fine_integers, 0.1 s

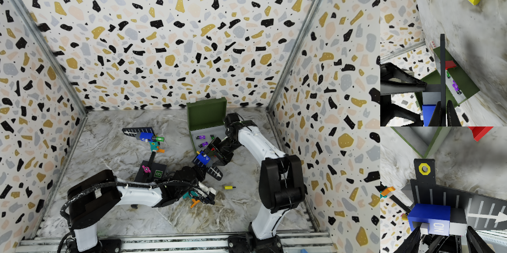R 313 -152 145, -2 58 -82, -59 -67 -46, 58. L 275 -125 115, 66 -62 -42, -9 49 -87, 5. Camera -119 -55 884, 64 -2 -77, -3 -100 0
31313,-15175,14465,-24277,7791,2724,5840,27498,-12543,11484,-5725,21818,-12230,480

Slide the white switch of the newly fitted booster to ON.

31278,-15190,14449,-24191,7769,2725,6944,27412,-12565,11494,-5628,21873,-12259,0
